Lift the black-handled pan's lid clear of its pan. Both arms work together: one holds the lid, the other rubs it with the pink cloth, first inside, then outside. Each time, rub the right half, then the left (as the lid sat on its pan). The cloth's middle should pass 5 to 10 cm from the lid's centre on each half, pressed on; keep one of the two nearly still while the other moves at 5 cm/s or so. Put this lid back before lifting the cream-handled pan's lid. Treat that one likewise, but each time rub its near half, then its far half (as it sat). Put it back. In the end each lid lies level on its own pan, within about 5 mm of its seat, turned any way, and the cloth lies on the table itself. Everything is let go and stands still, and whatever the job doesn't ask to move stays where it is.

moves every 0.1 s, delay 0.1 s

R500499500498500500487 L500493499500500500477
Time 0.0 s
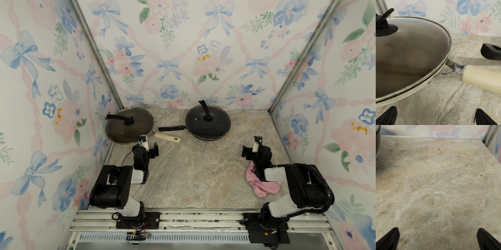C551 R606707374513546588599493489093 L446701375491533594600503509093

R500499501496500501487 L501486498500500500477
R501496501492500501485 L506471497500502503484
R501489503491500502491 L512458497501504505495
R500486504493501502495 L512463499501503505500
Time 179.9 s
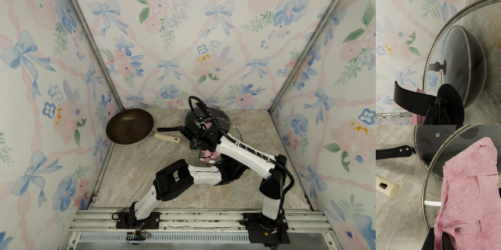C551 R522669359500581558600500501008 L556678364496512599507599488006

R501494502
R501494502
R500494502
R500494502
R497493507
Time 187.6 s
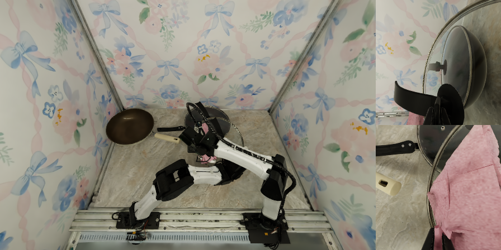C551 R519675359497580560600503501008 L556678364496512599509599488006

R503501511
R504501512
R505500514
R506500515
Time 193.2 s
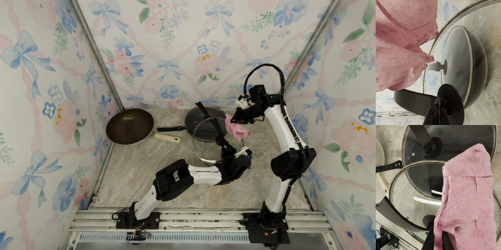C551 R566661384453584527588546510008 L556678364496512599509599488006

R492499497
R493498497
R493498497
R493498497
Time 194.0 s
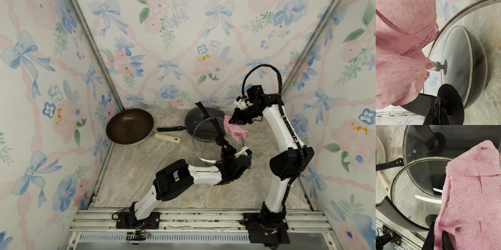C551 R564660384452584525587547510008 L556678364496512599509599488006

hold
hold
hold
R499503500500501501492
R498506500
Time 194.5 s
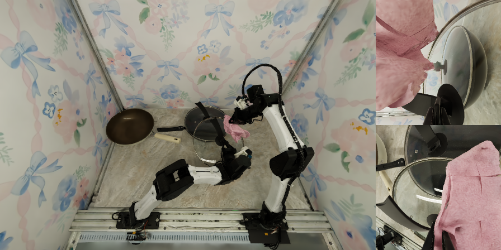C551 R564660383451584525587548510008 L556678364496512599509599488006

R498507500
R497505500501502501492
R496501501502502501492
R497499501502502501492
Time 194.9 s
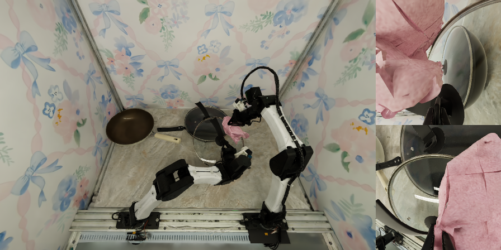C551 R563664383451584522587549507008 L556678364496512599509599488006

R497497501503502501492
R498499501503503502492
R498499500503502501492
R497497499503502501492
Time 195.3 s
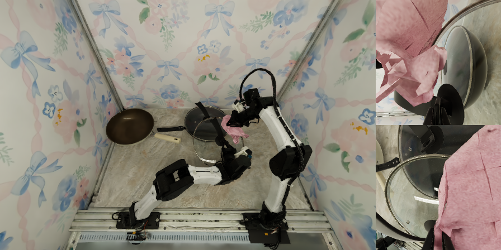C551 R562667384451584522587549505008 L556678364496512599509599488006

R496496499503502502492
R497497498503502501492
R497499498502502501492
R496500499502502501492
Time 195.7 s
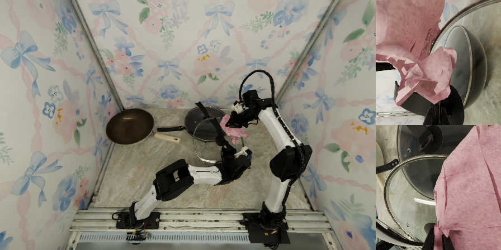C551 R561669384450584523586550502008 L556678364496512599509599488006

R497499498502502501492
R497499498502502501492
R497499498502502501492
R497498498502502501492
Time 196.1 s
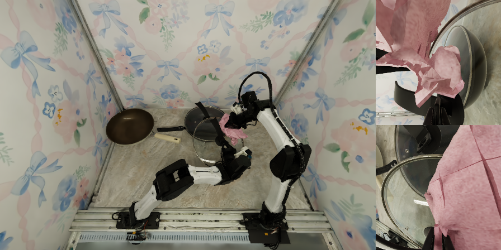C551 R560671384450584523586551500008 L556678364496512599509599488006

R497500498
R497501498502502501492
R497501497
R496502497501502501492
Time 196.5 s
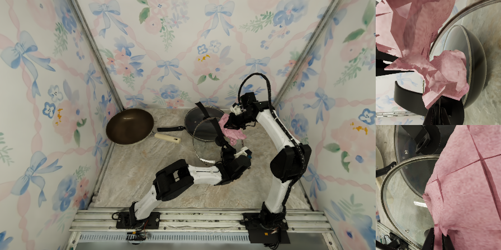C551 R560672384450583524585552498008 L556678364495513599508599488006

R495503498 L501497500
R495504497500501501492 L501497500
R496504497 L501497500
R497503496 L502496499
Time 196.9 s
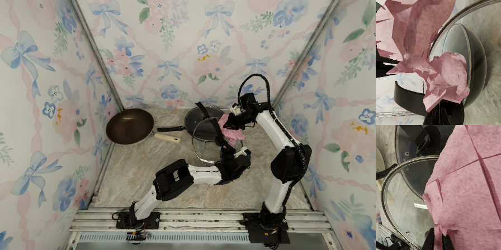C551 R559672385449582525585553497008 L556679364495513599507599488006

R498503495 L502496499
R498503495 L502496499
R498503495 L502496499
R500500500 L502496499
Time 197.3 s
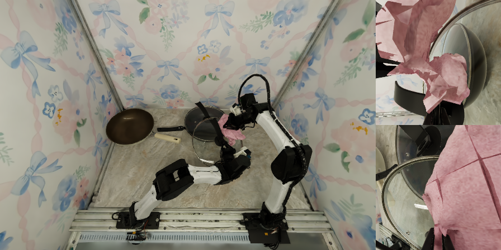C551 R559672385449582526585553497008 L556679364495513599507599488006

R500500500500500500492 L502496499
L502496499
L502497499
R498501495499501500492 L502497499
R495501491498501501492 L502497499
R495503486497502501492 L502497499
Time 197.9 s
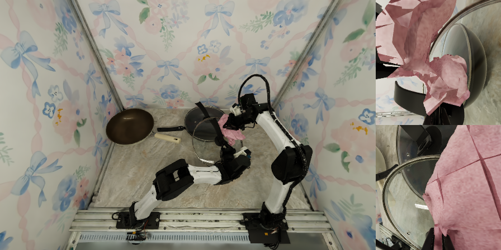C551 R558672385449582526584554497008 L556679364495513599507599488006

R497504482495503502492 L502497499
R501506481494505502492 L501497500
R504508481493506502492 L500498501
R506509481492506503492 L499498502
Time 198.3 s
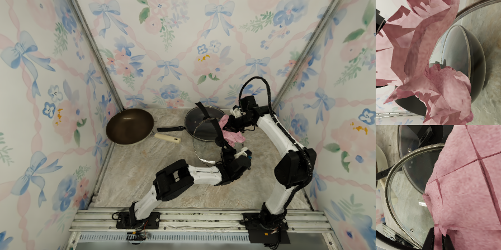C551 R558672381448581527583555495008 L556678363496513599508599488006

R508510481491506503492 L498498503
R511512480490505502492 L498498503
R513513480489504502492 L498498503
R515513483490503501492 L498498503
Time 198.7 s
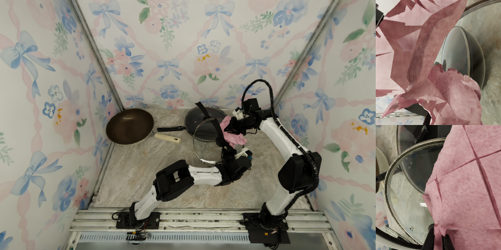C551 R560673378447580529581557490008 L557678363496512599508599488006

R517512486491502501492 L499498502
R515510493492501500492 L499498501
R513508499493501499492
R508506504493501498492
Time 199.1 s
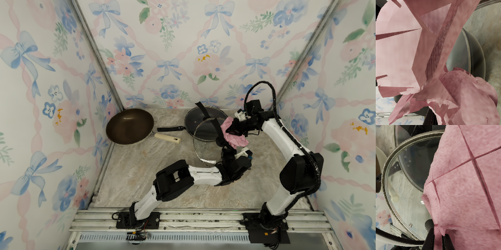C551 R562673377445579527579560488008 L557678363496512599509599488006

R505504509494501497492
R501503511495501497492
R499501512497501497492
R496500512499501498492
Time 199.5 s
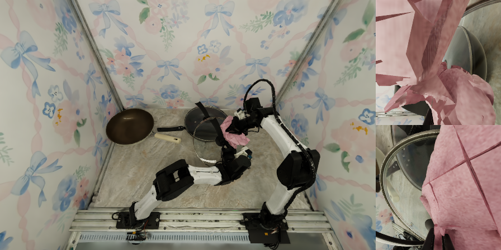C551 R561673379445580523579559485008 L556678364496512599510599489006

R493500511
R496501509500502497492
R497502505500502497492
R496503502500502498492
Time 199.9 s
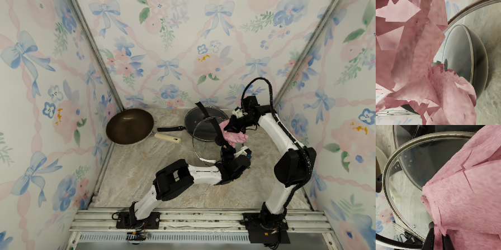C551 R559672380445581523580558485008 L556678364495512599510599489006

R496503501 L502501499
R498503499 L502501499
R499503496 L503500499
R501503494 L503499499
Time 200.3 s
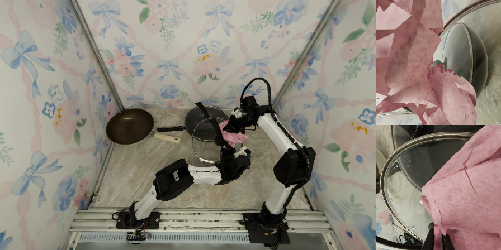C551 R558673380446581523580558485008 L555678364494512599507599488006

R502503492 L503498500
R501502493 L503498500
R501502493 L503498500
R501503494497501499492 L503498500
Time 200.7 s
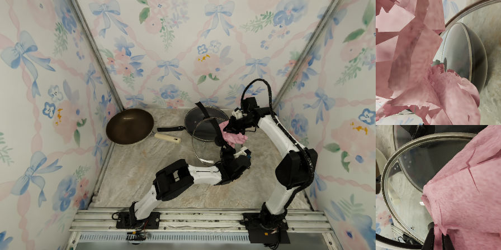C551 R558673379446581525580558486008 L555678364494512599507599488006

R500503494497501499492 L502498500
R500500500500500500492 L502498500
L502498500
L502498500
L502498500
L502498500
L502498500
L502498500
L501498500
L501498500
L501498500
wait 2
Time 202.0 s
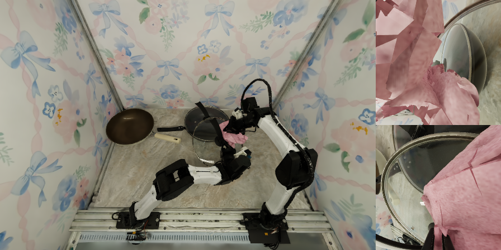C551 R558673380446581525580558486008 L556678364495512599507599488006

hold
hold
hold
hold
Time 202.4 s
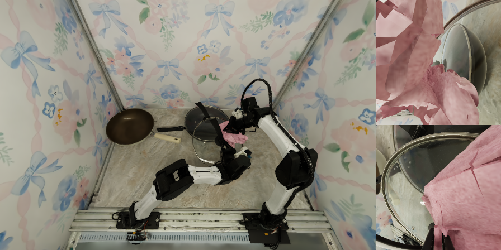C551 R558673380446580526580558486008 L556678364495512599508599488006

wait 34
R501497500
R502492501
R506482504501500500492
R510473506502500500492
R518466505504500500492 L498505501
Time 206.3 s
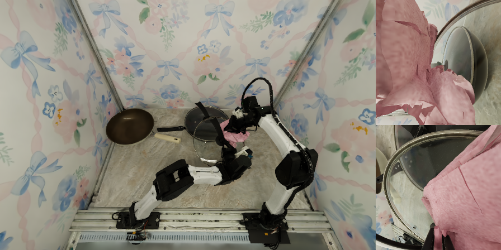C551 R559671379447581524580558485008 L557676364496511599511599489006

R525460504506500499492 L496509501498500505494
R522466504507500499492 L495513501497500507494
R531470503508501497492 L492507501497500507494
R538475500509500495492 L489502501497500506494
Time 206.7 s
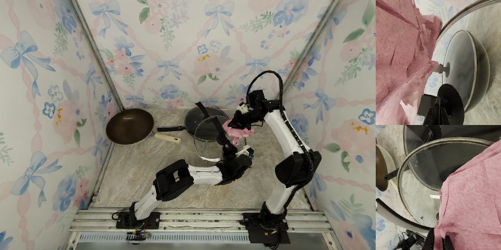C551 R563662378446581525580558486008 L558675364497511599513599490006

R537476500509500495492 L489499500498499505494
R541475498512500493492 L482486501498499503494
R543476494514499491492 L475477502497499503494
R540477493514499491492 L475479502497499504494
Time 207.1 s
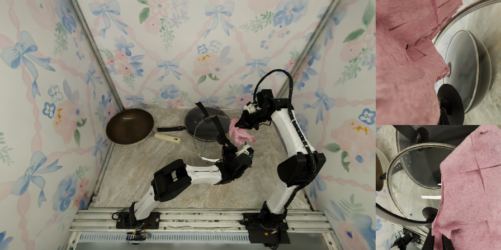C551 R573660377449582526582555487008 L556671363499512599512599488006

R542483490513500489492 L469478506497498503494
R541492488510500488492 L463481511497497504494
R544499487509500486492 L458482514496497504494
R535498493508500488492 L466488512497497503494
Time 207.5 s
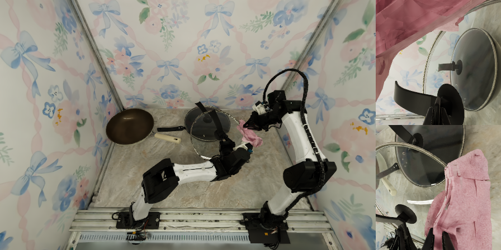C551 R583658372454583530585551489008 L549659364500514599513598486006

R534497491508500487492 L466489512496497503494
R534498489508500486492 L467492511496499503494
R541503484506502485492 L464490511495500503494
R535499490506502487492 L469494509496499503494
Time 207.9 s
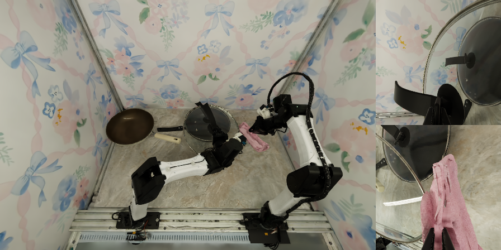C551 R589661366460587530589545490008 L540652368500516599514598484006

R532499489506501486492 L467493511497498503494
R530501487505501485492 L466497512496499503494
R533506482504501484492 L464499513495501505494
R529501488505501486492 L472505511495500505494
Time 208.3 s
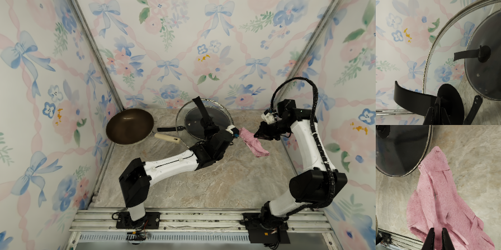C551 R595665360467590527592537489008 L530644371499517599517597483006

R528502488504501486492 L470504512495500505494
R528505487503501485492 L469505513495501505494
R530510482501502483492 L465505516494502505494
R527504488503502486492 L471507513495501505494
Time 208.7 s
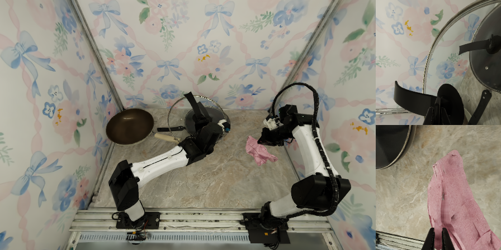C551 R599668355474594524595530489008 L522640374499519598518597481006

R526505490502501486492 L470507515496501504494
R526509489501501486492 L470508515496502503494
R526515484499501485492 L466509517495503503494
R524509490501501487492 L474510515496502503494
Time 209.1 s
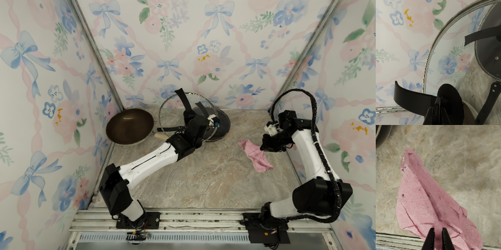C551 R602675347482597516597520487008 L509638379499523597518596478006

R522509494501501487492 L472509515496502503494
R521512495500501488492 L472509515496503502494
R520519491498500488492 L468509517496504501494
R518512495500500489492 L475509515497503501494
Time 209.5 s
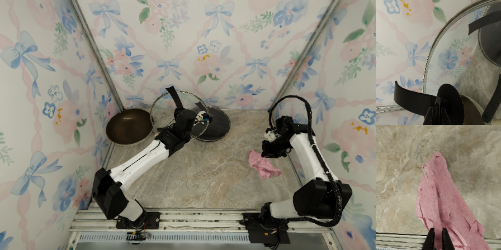C551 R604681342487599509598514486008 L499637383498526597517595475006

R517513499501500490492 L473508515498503501494
R515515502502500490492 L473508515498504500494
R514523500500500490492 L469508516498505499494
R513516502501500491492 L476506514499504500494
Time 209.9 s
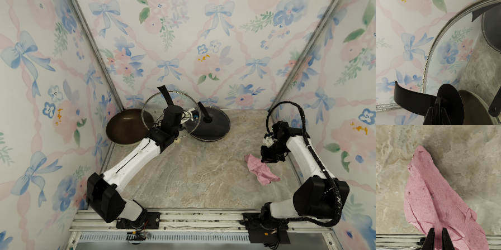C551 R605689339491600502599509486008 L488638386498530595518594471006

R514514506503500492492 L475506514500503499494
R514516509504501493492 L475505514500505499494
R513522507502501493492 L470506516500506498494
R512516508503501493492 L477505513501505499494
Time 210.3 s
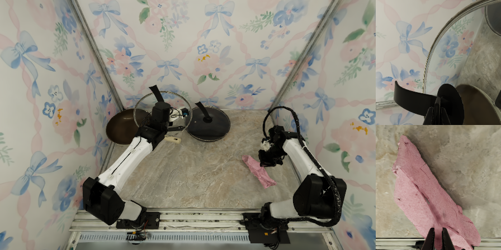C551 R606696336493600498599506487008 L475640390499534594519592467006

R512512510504501493492 L475506513502504499494
R512510511505501494492 L475507514503505499494
R512512509504501494492 L471507516503507498494
R512509509503501494492 L479503515504506498494
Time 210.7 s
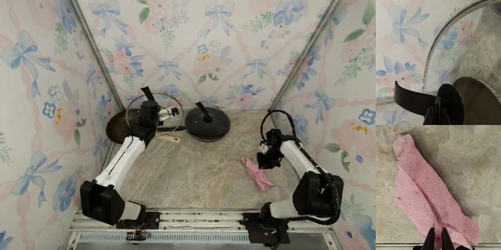C551 R606700336494600497599505487008 L465643392498537593520591464006

R512508509503501494492 L477502516505505498494
R512508509504501494492 L478504518506506498494
R512511508504501494492 L474509520506508498494
R512508508504501494492 L482506519507507498494
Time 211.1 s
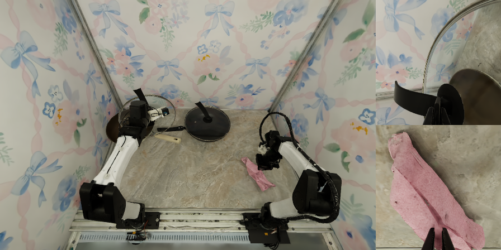C551 R606704336494600496599505487008 L454646393498540592522590461006

R512508509504501494492 L480509521507506499494
R512508509504501494492 L480511525508507499494
R511511508504501494492 L476516528508508499494
R511508508504501494492 L482514526507507499494
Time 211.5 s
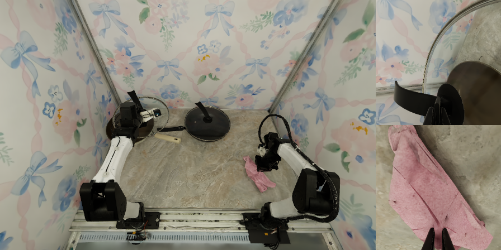C551 R606708335495600496599505487008 L443651395499541591524589461006

R511506509504501494492 L480518524506506500494
R512505509504501495492 L480518523507507499494
R512507509504501495492 L476520524508509499494
R512505508504501495492 L480515522508508500494
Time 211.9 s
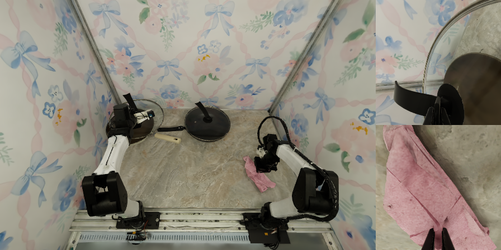C551 R606710335495600496599504487008 L434658398499543590526587459006

R512502509504501495492 L479517520508507500494
R512500509504501495492 L479519520509508500494
R512500509504501495492 L478520520509509500494
R512500509504501495492 L482517519509508500494
